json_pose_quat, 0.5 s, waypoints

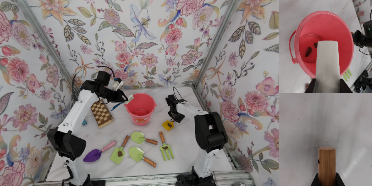R 381 -290 43, 19 -31 -93, -81 -59 3, 21. L 406 77 267, 23 -63 -74, -39 -76 52, 33. Camera -58 -13 822, 68 -1 -73, -5 -100 -3
{"right": {"position": [0.381, -0.290, 0.043], "rotation": [0.096, 0.877, -0.443, 0.159], "gripper": 0.021}, "left": {"position": [0.406, 0.077, 0.267], "rotation": [0.314, 0.920, -0.153, 0.179], "gripper": 0.033}}

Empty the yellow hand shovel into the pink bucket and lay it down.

{"right": {"position": [0.401, -0.313, 0.055], "rotation": [0.139, 0.742, -0.639, 0.150], "gripper": 0.000}, "left": {"position": [0.406, 0.077, 0.268], "rotation": [0.313, 0.920, -0.157, 0.177], "gripper": 0.000}}
